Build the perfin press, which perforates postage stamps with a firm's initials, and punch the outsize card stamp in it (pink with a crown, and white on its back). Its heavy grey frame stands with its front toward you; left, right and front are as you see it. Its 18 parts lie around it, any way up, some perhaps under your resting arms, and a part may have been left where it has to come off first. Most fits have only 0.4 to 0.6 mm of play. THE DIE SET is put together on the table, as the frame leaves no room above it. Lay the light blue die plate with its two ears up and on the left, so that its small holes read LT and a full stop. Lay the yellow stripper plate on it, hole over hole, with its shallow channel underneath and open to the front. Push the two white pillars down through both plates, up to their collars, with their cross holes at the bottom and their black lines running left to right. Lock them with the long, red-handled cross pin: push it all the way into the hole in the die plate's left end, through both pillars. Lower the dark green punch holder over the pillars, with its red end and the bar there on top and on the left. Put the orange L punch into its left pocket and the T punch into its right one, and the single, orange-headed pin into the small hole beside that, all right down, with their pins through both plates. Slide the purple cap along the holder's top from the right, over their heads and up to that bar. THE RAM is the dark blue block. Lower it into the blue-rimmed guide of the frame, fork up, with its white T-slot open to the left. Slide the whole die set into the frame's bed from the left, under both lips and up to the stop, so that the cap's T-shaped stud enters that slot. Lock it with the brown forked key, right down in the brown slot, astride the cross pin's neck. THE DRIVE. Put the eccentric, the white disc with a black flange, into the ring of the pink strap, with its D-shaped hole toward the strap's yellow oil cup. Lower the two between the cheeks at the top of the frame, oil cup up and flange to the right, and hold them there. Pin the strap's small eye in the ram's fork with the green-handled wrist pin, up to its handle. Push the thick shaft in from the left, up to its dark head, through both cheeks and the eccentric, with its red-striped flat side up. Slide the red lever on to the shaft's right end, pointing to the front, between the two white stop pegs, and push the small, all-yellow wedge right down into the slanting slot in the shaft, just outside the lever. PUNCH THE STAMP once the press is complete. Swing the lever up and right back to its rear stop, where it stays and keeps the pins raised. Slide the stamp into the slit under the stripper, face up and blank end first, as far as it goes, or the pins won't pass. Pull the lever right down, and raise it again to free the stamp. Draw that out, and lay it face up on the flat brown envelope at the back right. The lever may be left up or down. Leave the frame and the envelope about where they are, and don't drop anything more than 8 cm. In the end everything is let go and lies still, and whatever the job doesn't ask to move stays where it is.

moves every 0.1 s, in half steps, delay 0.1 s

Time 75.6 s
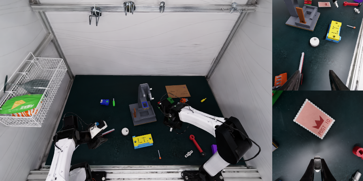C550 R556706350521593529593491464011 L459692327567565537548500412059

R445470512551470486490
R441466511553472489490
R439464506554472491490
R437460505555474494490
R437458499556474498490
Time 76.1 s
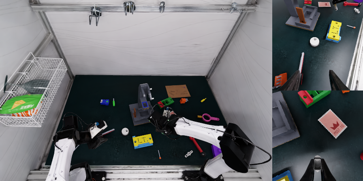C550 R544703347517583553598491483011 L459692327567565537548500412059

R434456494556476503490
R435454486557476505490
R435454479558478510490
R438456470557478513490
R444456468554480517490
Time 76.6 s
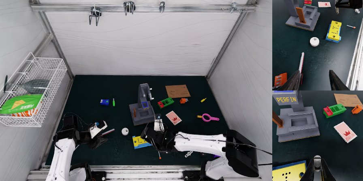C550 R530698339500563578600493505011 L459692327567565537548500412059

R462462482543490515490
R470464483540494518490
R474470483538494518490
R479476476536492517490
R483476483528496516490
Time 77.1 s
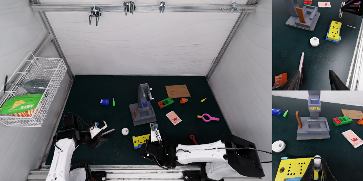C550 R523696331487546588598495517011 L459692327567565537548500412059

R493480495526502516490
R500488500524504515490
R507500498523502512490
R507504498522502510490
R505502498519502511490
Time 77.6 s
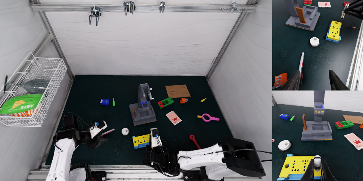C550 R523696329483537591598497519011 L459692327567565537548500412059

R503502497519504511490
R503502497519504511490
R504500499516504510490
R506496502512504508490
R503490503509504510490
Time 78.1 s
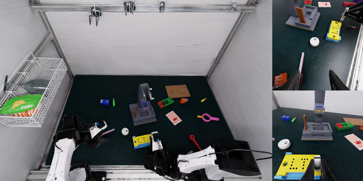C550 R523698328481530593598497521011 L459692327567565537548500412059

R503492503508504507490
R505494504507504505490
R506496502507504505490
R506498502505504504490
hold
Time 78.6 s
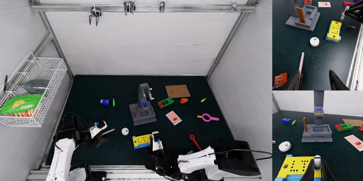C550 R523697329481527594598499520011 L459692327567565537548500412059

hold
hold
hold
hold
hold
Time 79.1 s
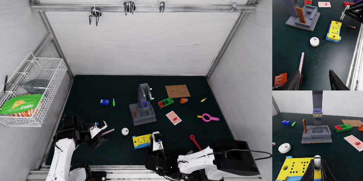C550 R523697329482526595598500519011 L459692327567565537548500413059

R499506510
R497506516498496499490
R496506518
R492508516
R485510512499494504490
R486516510499494504490
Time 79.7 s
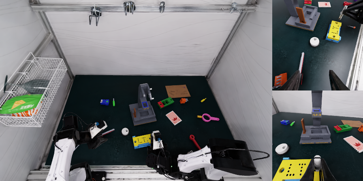C550 R524698331482526595598499519011 L459692327567565537548500413059

R489516507497494503490
R490514505497496503490
R488506504496496505490
R490506503497496503490
R492502504497496503490
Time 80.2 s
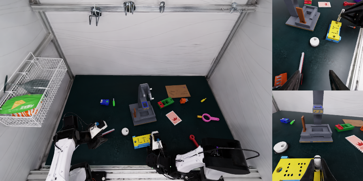C550 R523701331481526595598498520011 L459692327567565537548500413059

R492502504
R495504502
R495504502
R495504502
R497502501
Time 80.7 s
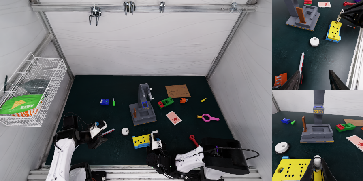C550 R523701332480526594598500521011 L459692327567565537548500413059

hold
hold
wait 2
R500502500
R500506500
R500506500
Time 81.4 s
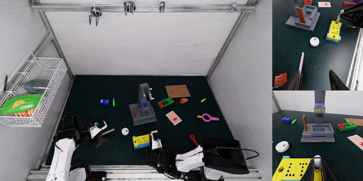C550 R522702332479527594598500522011 L459692327567565537548500413059

R502506501
hold
hold
hold
hold
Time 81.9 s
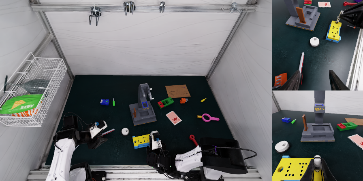C550 R522702332479527594598500522011 L459692327567565537548500413059

R500502500500500500505
hold
R500502500
R500504500
R500504500
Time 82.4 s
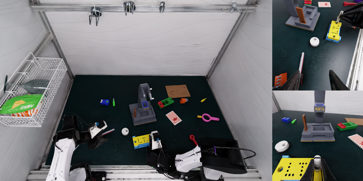C550 R522703332479527594598500522011 L459692327567565537548500413059

R500504500
R500504500
R500506500
R500508500
R500508500
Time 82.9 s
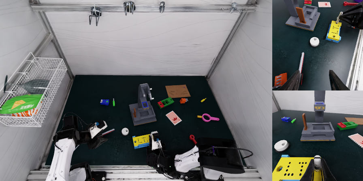C550 R522704332479527594598500522011 L459692327567565537548500413059

R500506500
hold
hold
hold
hold
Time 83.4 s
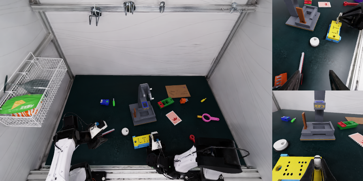C550 R522705332479527594598500522011 L459692327567565537548500413059

R500506500
R500512500
R500510500
R500510500
R500510500
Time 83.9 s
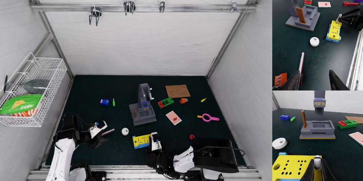C550 R523706332479527594598500522011 L459692327567565537548500413059

R500510500
R500506500
hold
hold
hold
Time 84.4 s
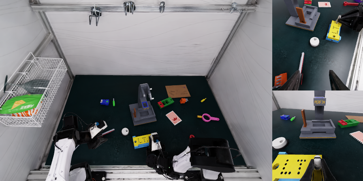C550 R522708332479527594598500522011 L459692327567565537548500413059

R500506500
R500512500
R500516500
R500516500
R500510500
hold
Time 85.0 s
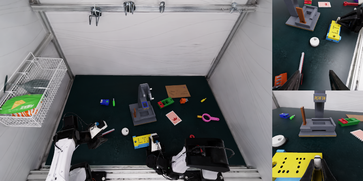C550 R523710332479527594598500522011 L459692327567565537548500413059

hold
hold
hold
R500502500500500500514
R500502500500500500514
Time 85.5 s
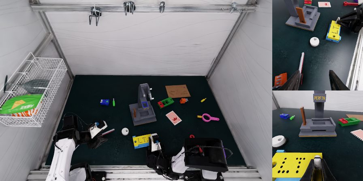C550 R522710332479527594598500522015 L459692327567565537548500413059

R500502500500500500510
hold
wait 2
R516500474498502495500
R531502447497504490500
R538500441497506490500
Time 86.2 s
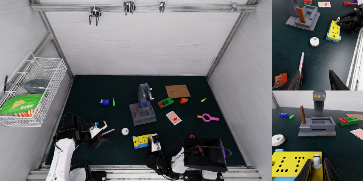C550 R523711329479528594597499522024 L459692327567565537548500413059

R537494449485510495500
R533486465474514502500
R536478481466522507500
R548486489458524504500
R568500498456530499505
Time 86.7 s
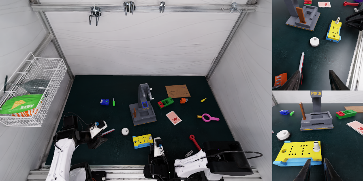C550 R525708322481539590598507517024 L459692327567565537548500413059

R580504502455532497505
R583500499456534497505
R582496495458534498500
R580492490458536500500
R581492486460538501500
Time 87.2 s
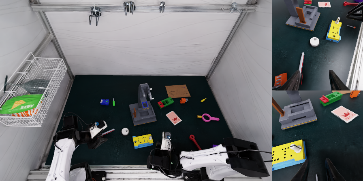C550 R537707324497560580599512495030 L459692327567565537548500413059

R582490482460538501500
R584490477462538499500
R582490471461538501506
R580488466463538502506
R577486461463540502505
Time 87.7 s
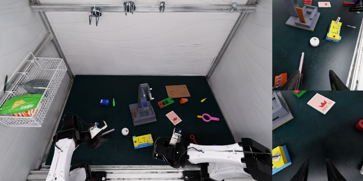C550 R551706322511577563594512468034 L459692327567565537548500413059

R576486459463540502500
R572486453465540505500
R570486450466540505500
R565486448466540507500
R560486449468540508500
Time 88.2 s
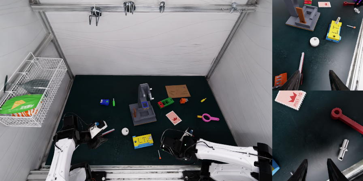C550 R562706317520589542582508444037 L459692327567565537548500413059

R552488448470538508500
R544490447472534507500
R534492457477526505500
R529500466483520500500
R524506473485514499500
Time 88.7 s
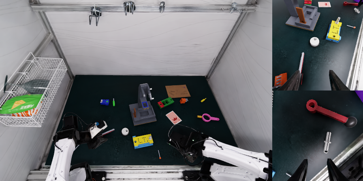C550 R569705311519595523567505426037 L459692327567565537548500413059

R523510476488512498500
R525514477490510499500
R522512480492508499500
R519512483494508500500
R516510484494508500500
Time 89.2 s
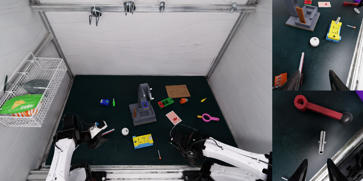C550 R571708309519596518563502422037 L459692327567565537548500413059

R513506486494506498500
R513502488494504498500
R512498489
R512498489497504497500
R513498488498502495500
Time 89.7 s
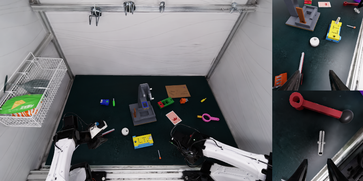C550 R571710308518597517561502421037 L459692327567565537548500413059

R513498488496502494500
R515498488496502494500
R512496489
R509498493
R506498496
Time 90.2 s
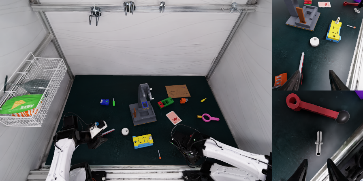C550 R573709307520597515560500420037 L459692327567565537548500413059

hold
hold
hold
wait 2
R497512503494504511500
R498526506489508519500
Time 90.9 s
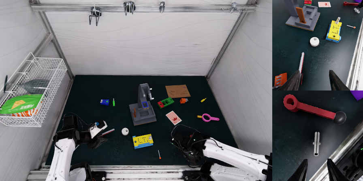C550 R573709307521597514560499420037 L459692327567565537548500413059

R496526505490506518500
R489528507492500516500
R482526510496494518500
R485528512497498516500
R488522511498496512500
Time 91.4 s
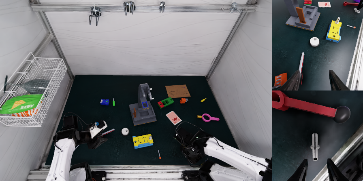C550 R574714307513599506554498416037 L459692327567565537548500413059

R488518511501494509500
R490518509501494504500
R494522506
R495522507
R495520507
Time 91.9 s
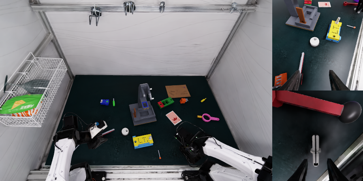C550 R574717307511599505555498416037 L459692327567565537548500413059

R495512509
R495508509
R495504509
R495504507
R495504507
